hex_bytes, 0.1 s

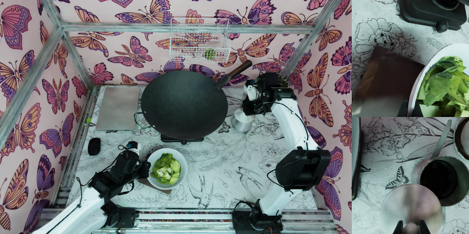R 336 724 517, -9 91 41, 98 2 18, 16. L -107 824 292, 45 72 53, 87 -48 -8, 5. Camera 937, 1 84 55, 100 -2 0

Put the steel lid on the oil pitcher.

7FC7FC7FE800800800FFF800800800800800800FFF
